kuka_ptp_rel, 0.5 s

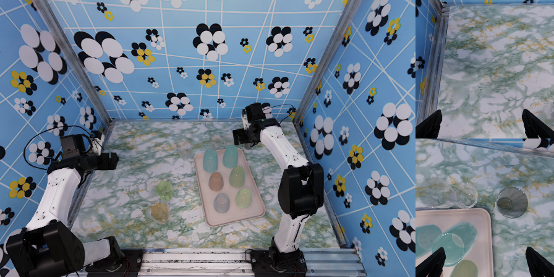R joints 11 106 94 -47 1 0, 465 -218 177, 51 7 -86, 16 -99 1, 91. L joints 18 73 60 -37 12 14, 341 382 193, 64 1 -77, 0 -100 -1, 91. Camera -112 -50 876, 63 1 -77, 0 -100 -1

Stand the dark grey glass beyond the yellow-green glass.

R: PTP_REL {A1 -5.14, A2 6.43, A3 2.84, A4 4.79, A5 -0.25, A6 0.05}
R: GRIP(91.2)
L: GRIP(91.4)
